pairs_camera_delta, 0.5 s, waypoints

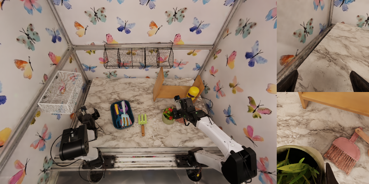R 270 141 840, -12 5 99, 97 -21 12, 9. L -384 154 894, -44 -48 76, 88 -38 28, 93. Camera 902, 0 -62 -79

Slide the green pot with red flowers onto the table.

R: position x=-63 y=+63 z=-55 rotation rx=+7.5 ry=-1.4 rz=+3.3 grip=-9 | L: rotation rx=+0.1 ry=+0.1 rz=-0.1
